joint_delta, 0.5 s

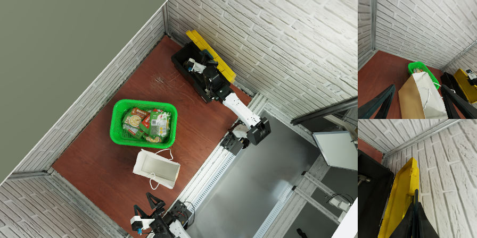R joints -11 75 65 -8 30 -60, 391 -470 321, 70 -66 -27, -6 -42 90, 5. L joints -5 29 66 -48 9 -27, 185 258 393, 95 -23 -21, -11 -87 47, 88. Camera 171 26 1443, 11 -14 -98, -78 -62 0

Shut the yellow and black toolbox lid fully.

R638526390660669418495
